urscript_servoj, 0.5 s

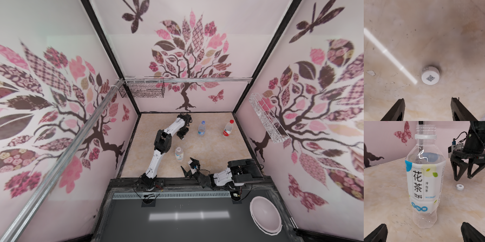R joints 93 95 19 62 52 10, 117 30 112, 77 62 -15, 63 -78 2, 91. L joints -33 137 124 -79 1 -89, 382 55 63, -3 1 -100, 83 -55 -3, 55. Camera -126 63 894, 64 0 -77, -1 -100 -1
servoj([1.6196, 1.6635, 0.3299, 1.0871, 0.9133, 0.1807]) # right
rq_move(6) # right
servoj([-0.5796, 2.3882, 2.1645, -1.3826, 0.0232, -1.5487]) # left
rq_move(105) # left

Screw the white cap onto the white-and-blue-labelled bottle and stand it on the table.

rq_move(4) # right
servoj([-0.5753, 2.3773, 2.1575, -1.3661, 0.0171, -1.5591]) # left
rq_move(108) # left
